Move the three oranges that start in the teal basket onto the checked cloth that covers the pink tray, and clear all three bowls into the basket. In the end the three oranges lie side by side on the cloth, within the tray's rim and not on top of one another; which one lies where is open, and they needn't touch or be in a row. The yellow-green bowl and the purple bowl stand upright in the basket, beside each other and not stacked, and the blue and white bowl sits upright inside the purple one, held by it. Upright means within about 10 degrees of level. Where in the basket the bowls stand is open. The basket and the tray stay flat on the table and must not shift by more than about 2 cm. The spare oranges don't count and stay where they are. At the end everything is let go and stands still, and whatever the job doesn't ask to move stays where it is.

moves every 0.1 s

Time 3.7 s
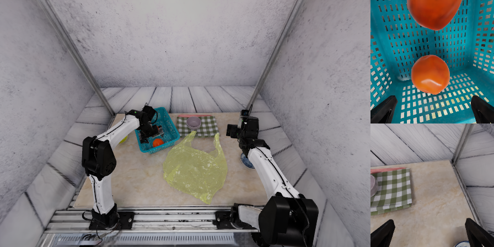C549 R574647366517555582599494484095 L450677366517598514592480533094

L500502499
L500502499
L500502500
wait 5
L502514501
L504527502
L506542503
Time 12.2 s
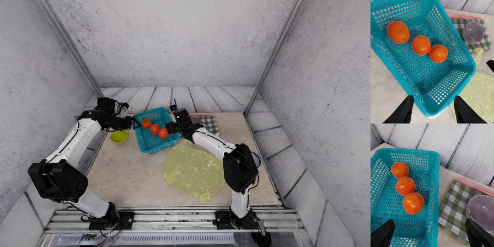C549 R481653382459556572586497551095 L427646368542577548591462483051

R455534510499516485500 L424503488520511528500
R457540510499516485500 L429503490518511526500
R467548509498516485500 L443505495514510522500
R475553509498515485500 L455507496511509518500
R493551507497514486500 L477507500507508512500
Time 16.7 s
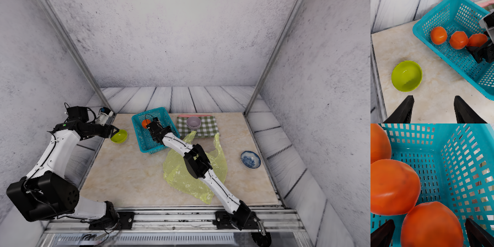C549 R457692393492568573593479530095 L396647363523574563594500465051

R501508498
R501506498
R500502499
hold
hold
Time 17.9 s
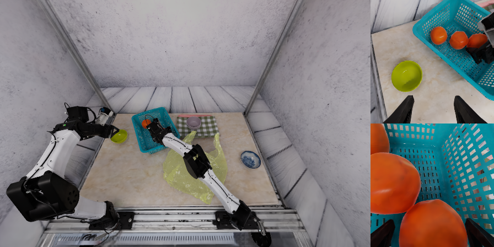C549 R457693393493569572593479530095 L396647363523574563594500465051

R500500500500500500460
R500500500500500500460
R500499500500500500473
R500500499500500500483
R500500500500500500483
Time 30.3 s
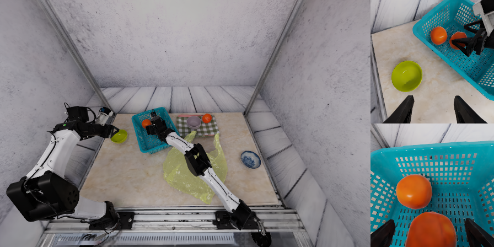C549 R440685403451548573585511551094 L396647363523574563594500465051

R500532496497499496500
R500526497497500497500
R500513498
hold
R500496500
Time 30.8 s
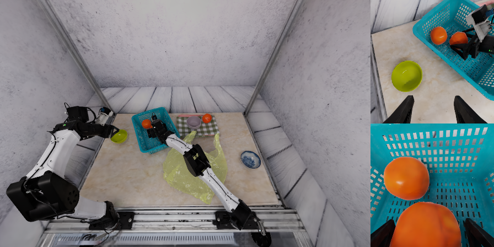C549 R440694402453552571586509550094 L396647363523574563594500465051

R500496500
R500496500
R500496500
R500496500
R500496500
R500497500
R500497500
R500497500
R500497500
R500497500
R500497500
R500497500
R500497500
R500497500
R500497500501500500460 L500500500500500500540
R500497500501500500460 L500500500500500500540
R500497500500500500473 L500500500500500500526
R499496500501499500486 L500500500500500500505
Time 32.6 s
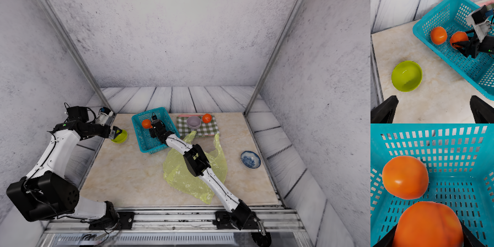C549 R440694402453552571586509550065 L396647363523574563594500465093

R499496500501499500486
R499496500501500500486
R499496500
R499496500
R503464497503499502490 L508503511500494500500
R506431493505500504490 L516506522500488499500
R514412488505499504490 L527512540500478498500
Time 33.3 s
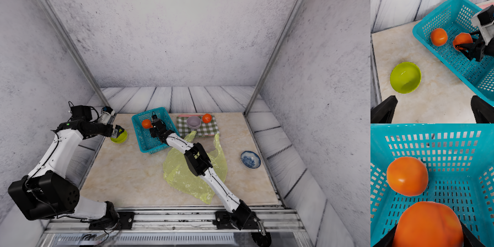C549 R442687400453553571586508550065 L400647366521574564595500469094

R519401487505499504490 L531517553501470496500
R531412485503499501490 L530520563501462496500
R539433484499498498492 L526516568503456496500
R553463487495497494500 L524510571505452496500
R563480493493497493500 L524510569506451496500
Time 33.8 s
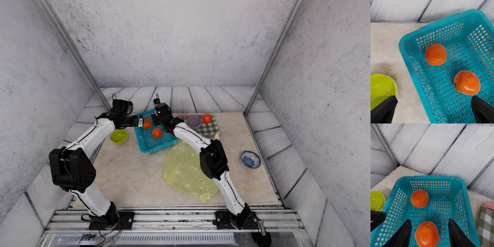C549 R455648394451546574585508552050 L420658390500577564600495505094

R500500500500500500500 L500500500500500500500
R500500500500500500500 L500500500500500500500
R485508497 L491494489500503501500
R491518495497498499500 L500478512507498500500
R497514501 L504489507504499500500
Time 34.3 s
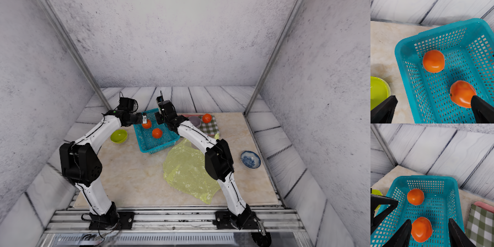C549 R459645393451546574585506552050 L422659392499577564599494509094

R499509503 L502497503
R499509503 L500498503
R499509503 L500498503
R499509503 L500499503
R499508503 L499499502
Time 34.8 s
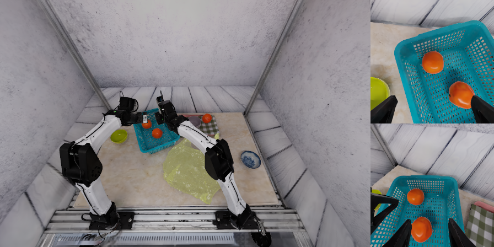C549 R459645393451546574585506552050 L422658393498576564599494510094

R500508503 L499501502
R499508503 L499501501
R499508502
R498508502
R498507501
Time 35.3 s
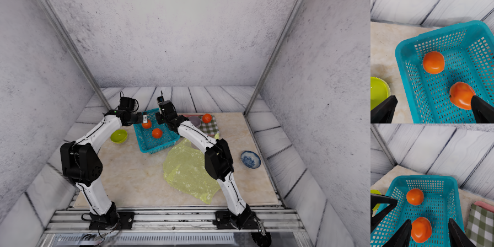C549 R459646394451546574585507552050 L422658393497577564599495511094

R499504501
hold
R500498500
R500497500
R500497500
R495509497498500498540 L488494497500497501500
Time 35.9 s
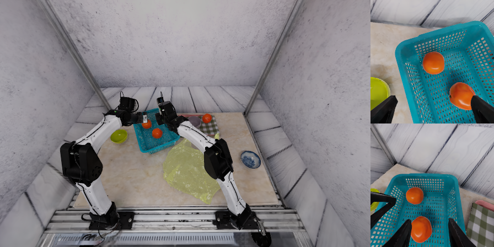C549 R459648394452547574585507552059 L422658393497576564599494511094

R490522495496501497540 L475487494500494501500
R484537491494502494527 L462484491500491502500
R481549489492503492505 L452480487499488502500
R477553484491503491500 L455480486499488502500
R478553483490504490500 L465477486499491502500
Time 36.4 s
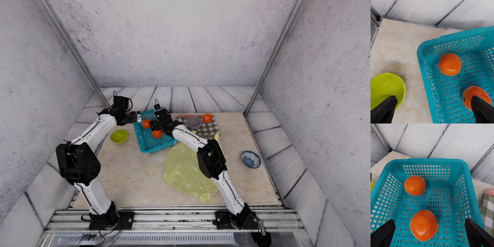C549 R452664392456556570586506550094 L410657392489578562598497521094

R483548486491505491500 L481479487500495501500
R488544490492505491500 L489482489501497501500
R495535493494505492500 L492486489
R499527495495504493500 L493487490
R501515495497503495500 L493487490
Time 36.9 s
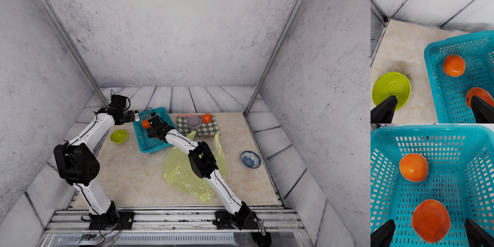C549 R448679390462564567588504547094 L408655392487577562597498523094

R501505496499502496500 L493487490
R501500496500501497500 L494489491
R500499496 L495495494
R500500495 L497504496
R500499495 L499509498
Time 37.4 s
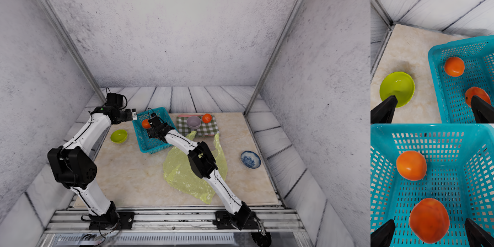C549 R448680390464565567589503545094 L406650389486576564597497524094

R499499496 L500509499
R499499496 L501506500
R500498498 L501504501
L501504501
L500504502
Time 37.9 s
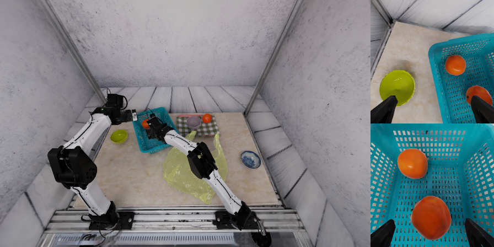C549 R448680388465566567589501545094 L406651389486577563597498524094

L501503502
L501503502
L501503502
L500503502
L500503502
L501503502
L501501501
hold
L500498501
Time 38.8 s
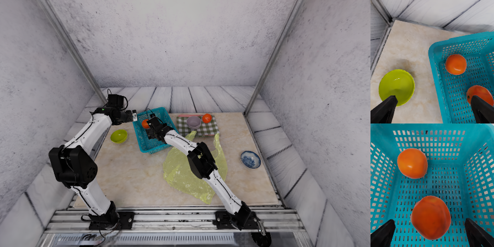C549 R448680388465566566589501545094 L406652389486577562597498524094

L500498501
L500498501
L500498501
hold
R499498500
R499498501
R500498501
R498509505500504501500
R495520509500508501500
R493531513500509501500
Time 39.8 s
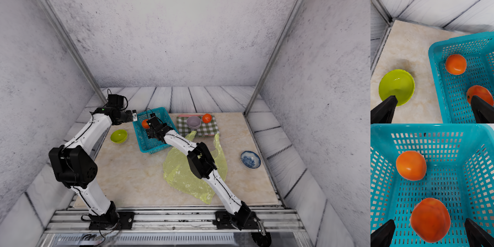C549 R447680390466565569590502543094 L406652389486577562597498524094

R494546514498509500500
R497550508497506498500
R498543505497504498500
R499526503498503499500
R498511503
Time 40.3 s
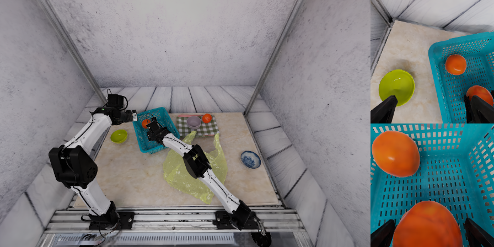C549 R446693393471567569593502538094 L406652389486577562597498524094

R498505502
R499507501
R500507501
R500509500
R500511499
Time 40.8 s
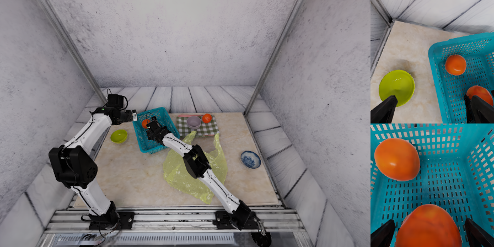C549 R446692394471566570593503537094 L406652389486577562597498524094

R500510499
R500507499
R499502499
R499498499
R498497500
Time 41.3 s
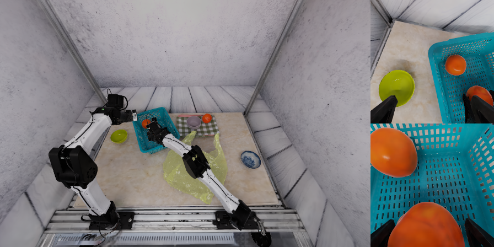C549 R446695394472567569593502536094 L406652389486577562597498524094

R499498500
R499498500
hold
hold
R500500500500500500460
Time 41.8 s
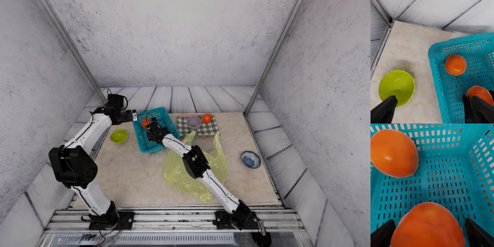C549 R446694394472567569593502536085 L406652389486577562597498524094

R500500500500500500460
R500500500500500500473
R500500500500500500481
R500500500500500500481
R500500500500500500481
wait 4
R502470497502499502490
R503440493504499504490
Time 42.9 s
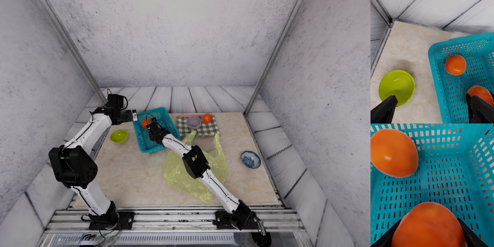C549 R446694393472567569593502536069 L406652389486577562597498524094

R512419488504497504490
R518400486505496505490
R529393488505494505490 L509505508500497501500
R538399491504493504490 L517509516500494502500
R551419494502492501490 L529518529501489504500
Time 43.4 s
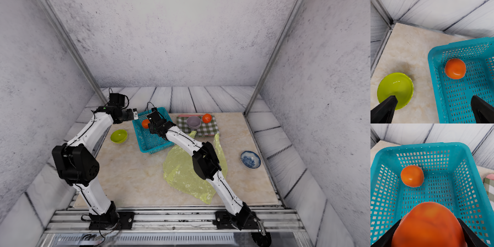C549 R453663388466562570591505540069 L408652393484576563596498527094

R563437498500492499490 L540525535500486505500
R573459501499492498490 L543534537501483506500
R575471502499490498490 L537538535501479507500
R575483504499489498490 L521545524500478507500
R573488507501488500490 L509548517501478507500
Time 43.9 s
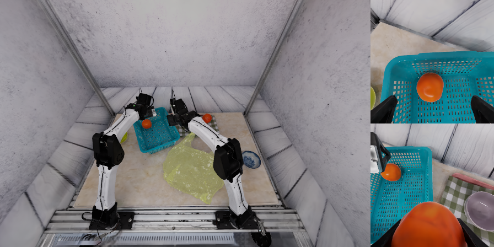C549 R484653392466567566590503543069 L426667411471573562591501542094

R571496509502487501490 L497545504500481506500
R569501510503487502490 L493538500501484505500
R566502511505486503490 L492520499502488504500
R564501511507486504490 L495508498502492504500
R562503510509486504490 L497505497500495503500
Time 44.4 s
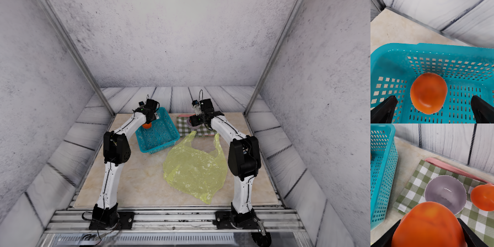C549 R517664398463571560587505548069 L425677413461572558584503554094

R560504510510486504490 L498504496500497503500
R553512511512486504490 L499505496499498503500
R546521513513487504490 L500506495498498503500
R530538515513487504490 L499507495498498503500
R518554516512488504490 L498507495498499503500
